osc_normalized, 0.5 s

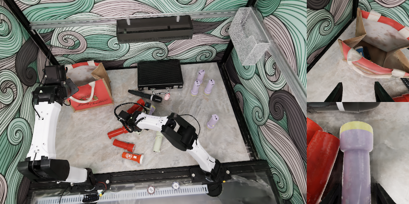R 330 5 14, 53 -28 -80, -47 -88 0, 53. L 380 358 302, 60 29 -75, 55 -82 13, 46. Camera -111 -27 979, 50 -2 -87, -7 -100 -2

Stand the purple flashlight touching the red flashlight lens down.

[0.002, 0.002, 0.000, 0.000, 0.000, 0.000, 0.14, 0.000, 0.000, 0.000, 0.000, 0.000, 0.000, 0.01]
